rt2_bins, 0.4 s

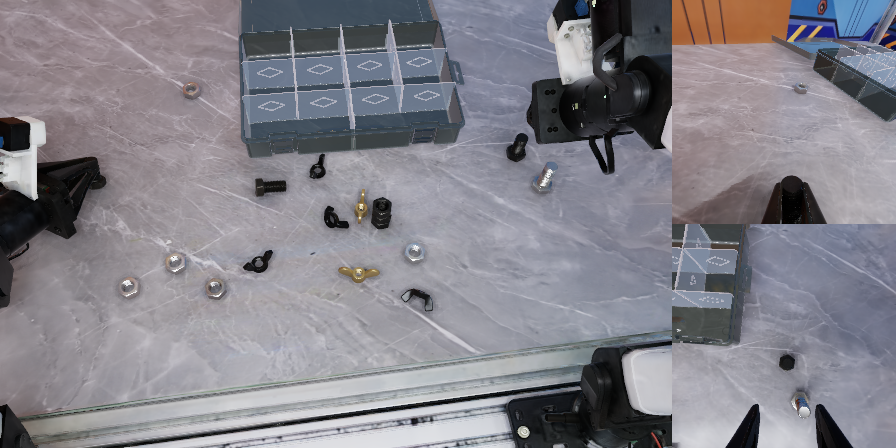R 327 -308 134, 58 -1 -82, 0 -100 0, 40. L 392 263 39, 76 -59 -27, -57 -81 17, 15. Camera -101 6 706, 48 -7 -87, -14 -99 0

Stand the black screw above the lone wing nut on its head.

0 128 128 128 128 128 128 147 130 130 114 130 116 125 225
